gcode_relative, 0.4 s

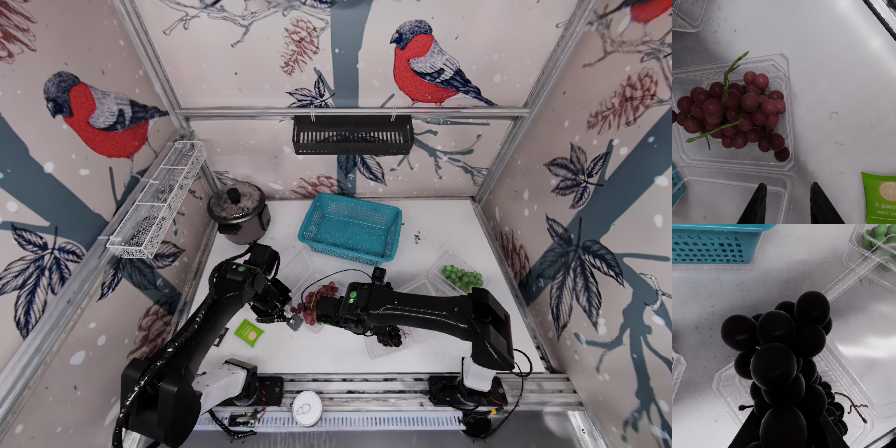R 184 -59 142, 50 -35 -79, -39 -91 15, 30. L 184 199 130, 7 -33 -94, -73 63 -27, 26. Camera -126 53 880, 64 0 -77, 0 -100 0

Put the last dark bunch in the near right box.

T1 G91 G1 X-0.5 Y-2.6 Z-35.0 A-0.7 B-0.3 C0.4 S23.6
T2 G91 G1 X0.0 Y0.0 Z0.0 A0.0 B0.0 C0.0 S25.8
